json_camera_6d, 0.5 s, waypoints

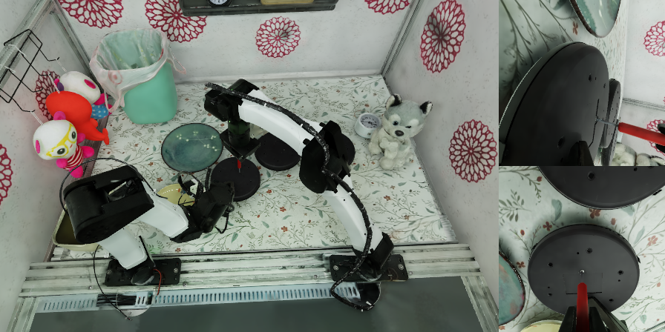R -26 -28 877, 1 54 84, 71 59 -38, 9. L -60 58 903, 31 -47 83, 17 -83 -54, 0. Camera 832, -2 -55 -84
{"right": {"position": [-0.026, -0.028, 0.877], "rotation": [0.703, -0.601, 0.380, 0.711, 0.590, -0.383], "gripper": 0.009}, "left": {"position": [-0.060, 0.058, 0.903], "rotation": [-0.937, -0.305, 0.173, 0.170, -0.827, -0.537], "gripper": 0.000}}

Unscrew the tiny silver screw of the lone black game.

{"right": {"position": [-0.030, -0.027, 0.877], "rotation": [0.268, -0.812, 0.518, 0.964, 0.227, -0.141], "gripper": 0.000}, "left": {"position": [-0.063, 0.064, 0.907], "rotation": [-0.933, -0.316, 0.169, 0.188, -0.833, -0.521], "gripper": 0.000}}
